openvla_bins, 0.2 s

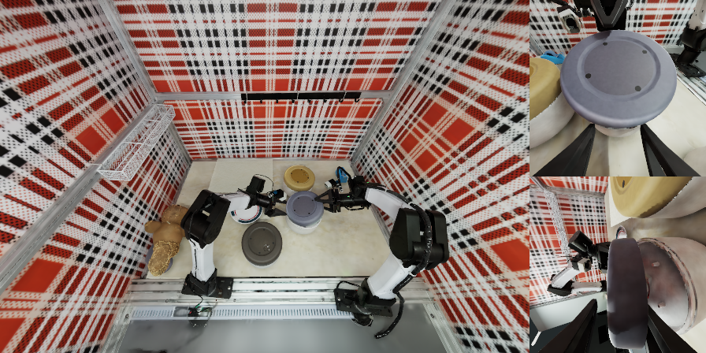R 246 119 728, -93 14 33, 34 62 70, 53. L 96 155 778, 92 34 21, -13 76 -63, 61. Camera 796, -1 -64 -77

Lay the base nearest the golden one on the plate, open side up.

128 127 128 128 127 129 144 128 128 128 128 128 128 166
